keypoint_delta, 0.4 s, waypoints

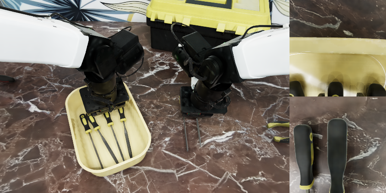R 129 460 315, 1 97 25, 100 0 -4, 3. L -107 454 326, -11 97 24, 92 0 40, 35. Camera 481, -1 78 63, 100 1 0

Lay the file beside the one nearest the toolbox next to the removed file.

R502506497504500498496500498 L496507500496501496504501500
